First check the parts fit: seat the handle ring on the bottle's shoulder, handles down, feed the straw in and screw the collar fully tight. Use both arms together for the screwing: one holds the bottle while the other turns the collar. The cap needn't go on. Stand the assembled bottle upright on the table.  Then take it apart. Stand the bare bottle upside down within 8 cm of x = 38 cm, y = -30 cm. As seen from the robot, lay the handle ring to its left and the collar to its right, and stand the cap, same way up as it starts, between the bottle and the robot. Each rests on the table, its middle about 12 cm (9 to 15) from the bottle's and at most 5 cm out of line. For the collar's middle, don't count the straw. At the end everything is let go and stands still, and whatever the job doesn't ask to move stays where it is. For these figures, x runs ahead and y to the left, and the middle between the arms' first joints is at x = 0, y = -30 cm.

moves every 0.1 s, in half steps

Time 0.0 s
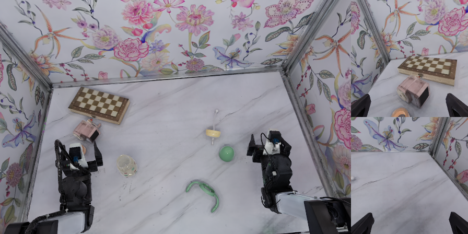C561 R582702341513529595599490489093 L415688328474506596594522524094

R494500501494500501500 L508498499494502499494
R488498503490500503500 L516496499490504501494
R469494509477502506500 L534488499476508502481
R456482518473504508500 L548482500466512503484
R448482520463506511493 L558484501453514504474
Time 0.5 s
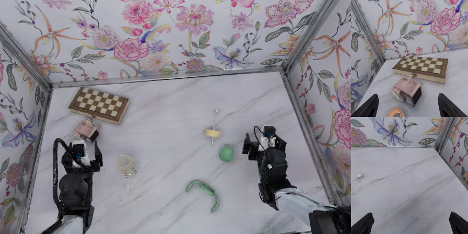C561 R576700343511538592599491492092 L421682328480511597596524517069

R451498510451510510493 L559502495443514507482
R454514500441512511491 L559530489431514508474
R452518494437512509495 L558542481425514510483
R455522490437512509494 L565544469427514510483
R455530488435512507500 L572540460431514510491
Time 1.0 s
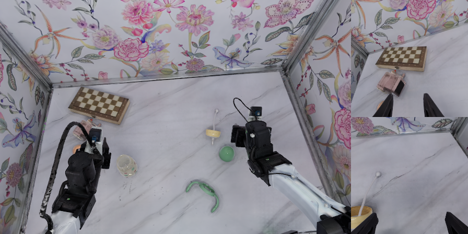C561 R564696349508562578600497492082 L436680329492541591595530495034

R476532480448512504500 L548536460447508508495
R478526478453510504500 L544538458453504508500
R476520478455510504500 L548542456455502508500
R467510487459506507500 L556536459457504506500
R458502492459506507500 L566526457459506507500
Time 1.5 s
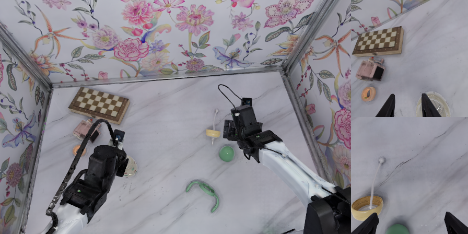C561 R557698349509580559599497489082 L450685322498564577593530477032

R459504489457506508500 L560522457461502507500
R461506489459506507500 L556520459463502507500
R459506485457504506500 L560522457461502507500
R459506481455504506500 L558522455461502507500
R461504483457504506500 L558520457463502507500
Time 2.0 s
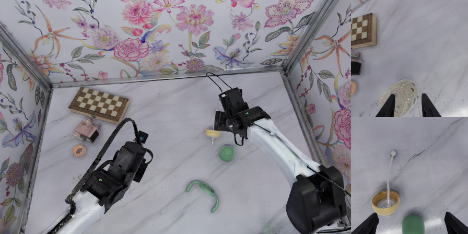C561 R549697353506591542599500487082 L466689316501579561590526464032

R461504481455504506500 L560522455461504507500
R462504477453504506500 L562522453459504507500
R462504477453504506500 L562520453461504507500
R462504473453504504500 L562522449459506507500
R465506467453504504500 L563522447457506506500
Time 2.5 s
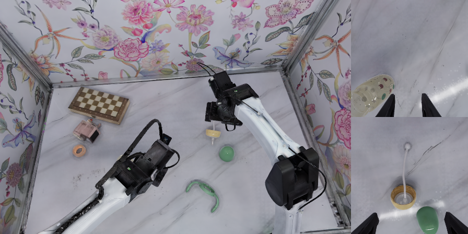C561 R540695356501597523599503486081 L481692311502590544586521454032

R469504465456504502500 L561520449459506507500
R479506462462504503500 L563520447457508506500
R485506461466504501500 L563522443457508508500
R491504461470502499500 L559520445457508508500
R495504467476502498500 L553520446459506509500
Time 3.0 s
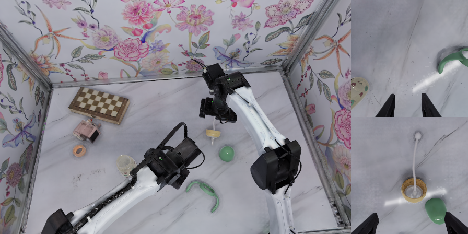C561 R535695356497600509599504484081 L498696305504597524582511444032

R499506470480502496500 L540516449463506509500
R503508470484502497500 L528512454467504509500
R502506476488500497500 L520510457471502510500
R500506480490500497500 L513508463475502508500
R500506480490500497500 L507506466479500508500
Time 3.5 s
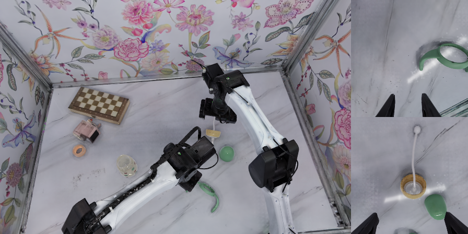C561 R535695354498600505599503483081 L506698301503599511579504439032

R500506482490500497500 L503506470481500508500
R501504490494500498500 L502504472483500509500
R500502496 L504506474483502509500
L504506474483502509500
L504506474483502509500
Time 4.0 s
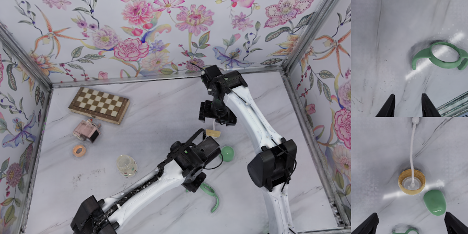C561 R535696352499600501599501483081 L509699299503600505578501438032

R500498504 L498504476485500509500
L494504477487500509500
L490502479489500509500
L488502481491500509500
L489502483491498507500
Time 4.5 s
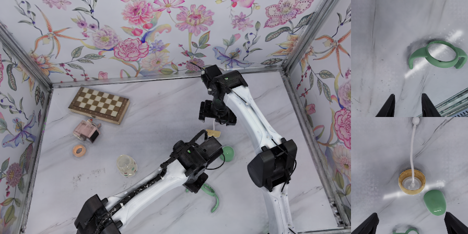C561 R535696352499600501599501483081 L510699298502600503578500437032

L489502485491498507500
L489502487493498507500
L493502489496500506500
L495502494
L498500498
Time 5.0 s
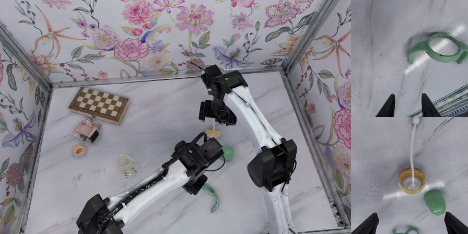C561 R535696352499600501599501483081 L509699296499600500578501438032

hold
hold
hold
R500518500498500500500 L502510502
R500538500496500498500 L502520502
R502554498494500498500 L504542502
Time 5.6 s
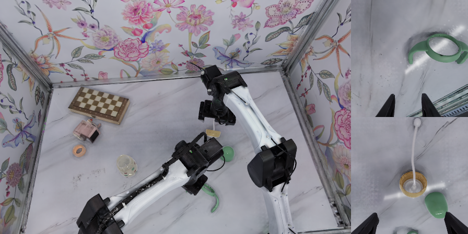C561 R535698353499600502599501483081 L509700296499600500578501438032

R502560494492500497500 L506560502
R502550496494500498500 L506562501
R500530500 L510554503500498498500
R502518500 L510544503
R502512496 L510538503
